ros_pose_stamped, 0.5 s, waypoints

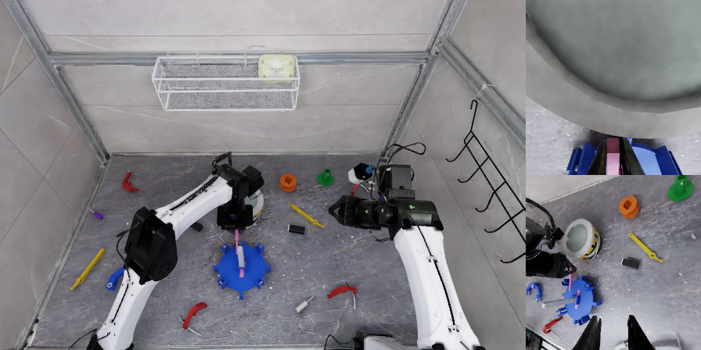R 298 -250 252, 53 42 -73, 9 -89 -45, 25. L 355 20 68, -2 1 -100, 4 -100 -1, 10. Camera -120 -51 885, 65 -1 -76, -2 -100 0
right_pose: {position: {x: 0.2981, y: -0.2499, z: 0.2522}, orientation: {x: -0.931, y: 0.020, z: -0.280, w: 0.234}}
right_gripper: {position: 0.0252}
left_pose: {position: {x: 0.3547, y: 0.0196, z: 0.0684}, orientation: {x: -1.000, y: -0.020, z: 0.012, w: 0.005}}
left_gripper: {position: 0.0096}

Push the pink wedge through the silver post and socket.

right_pose: {position: {x: 0.2981, y: -0.2500, z: 0.2521}, orientation: {x: -0.931, y: 0.020, z: -0.280, w: 0.234}}
right_gripper: {position: 0.0258}
left_pose: {position: {x: 0.3575, y: 0.0051, z: 0.0592}, orientation: {x: -1.000, y: 0.000, z: -0.004, w: -0.001}}
left_gripper: {position: 0.0000}
